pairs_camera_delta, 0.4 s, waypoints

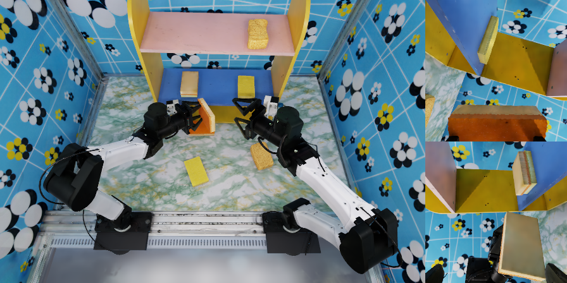R 79 -99 745, -71 -52 47, 14 55 82, 93. L -40 -114 839, 79 -45 42, -3 -71 -70, 56. Camera 899, 0 -49 -87

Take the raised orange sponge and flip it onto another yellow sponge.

R: position x=-41 y=+38 z=+15 rotation rx=-8.8 ry=-8.8 rz=-6.3 grip=+1 | L: position x=+7 y=-6 z=-22 rotation rx=+4.1 ry=+3.3 rz=+0.5 grip=-13
